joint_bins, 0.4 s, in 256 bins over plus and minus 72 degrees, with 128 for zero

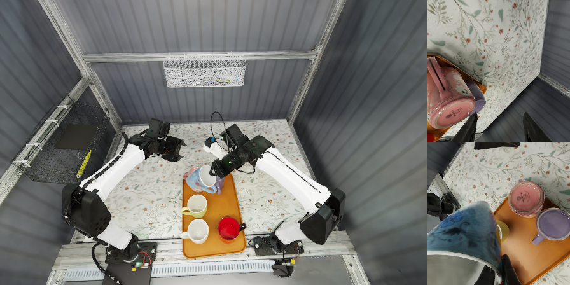R joints 37 82 84 -63 -25 3, 223 -43 252, 8 61 -79, 68 -61 -40, 6. L joints -24 92 81 -42 16 -91, 367 92 210, 41 -49 -77, 74 -31 60, 48. Camera -142 -37 874, 64 -2 -77, -4 -100 -1

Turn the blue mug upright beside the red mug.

127 129 128 140 121 141 0 128 122 124 147 136 131 132
